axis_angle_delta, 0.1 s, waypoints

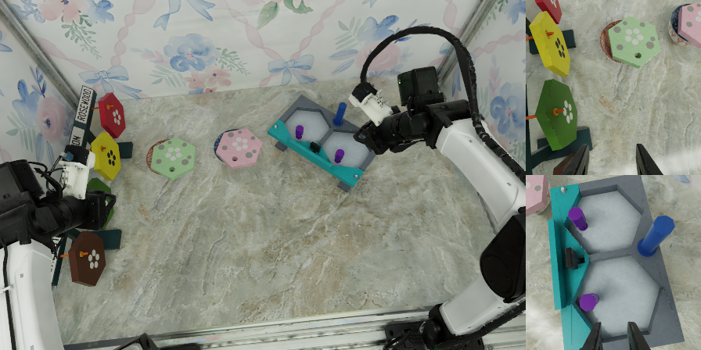R 438 -208 182, 45 37 -81, 60 -80 -3, 22. L 312 365 227, 59 -17 -79, -22 -97 5, 38. Camera 3 52 853, 47 -2 -88, -9 -100 -2

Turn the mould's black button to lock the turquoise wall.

right position: -0.6 -0.7 1.5; rotation: -0.23 -0.57 0.79 2.0; gripper: 2.2
left position: 0.0 0.0 0.0
